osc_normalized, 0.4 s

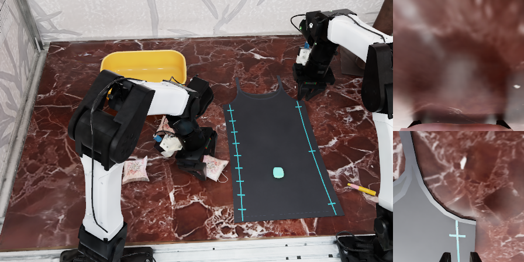R 436 -211 44, -4 10 -99, -1 -99 -10, 19. L 240 74 15, -15 -34 -93, 92 -40 -1, 64. Camera -315 130 883, 61 -3 -79, -5 -100 0

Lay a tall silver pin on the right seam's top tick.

[0.007, -0.005, 0.000, -0.007, -0.001, -0.001, 0.59, 0.000, 0.000, 0.000, 0.000, 0.000, 0.000, 0.10]
